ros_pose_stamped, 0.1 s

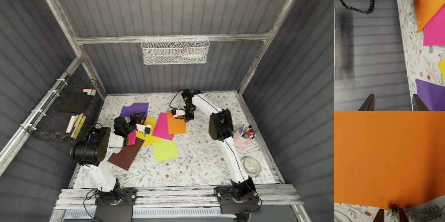R 461 -98 22, -3 13 -99, 100 -5 -3, 18. L 433 186 121, 78 -60 -17, -14 10 -98, 45. Camera -79 23 821, 62 2 -79, -1 -100 -3
right_pose: {position: {x: 0.4614, y: -0.0977, z: 0.0225}, orientation: {x: -0.722, y: -0.689, z: -0.036, w: 0.056}}
right_gripper: {position: 0.0183}
left_pose: {position: {x: 0.4333, y: 0.1864, z: 0.1209}, orientation: {x: -0.343, y: 0.685, z: -0.578, w: 0.282}}
left_gripper: {position: 0.0452}

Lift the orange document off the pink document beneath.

right_pose: {position: {x: 0.4677, y: -0.0966, z: 0.0253}, orientation: {x: -0.721, y: -0.689, z: -0.049, w: 0.054}}
right_gripper: {position: 0.0190}
left_pose: {position: {x: 0.4332, y: 0.1864, z: 0.1212}, orientation: {x: -0.343, y: 0.684, z: -0.578, w: 0.282}}
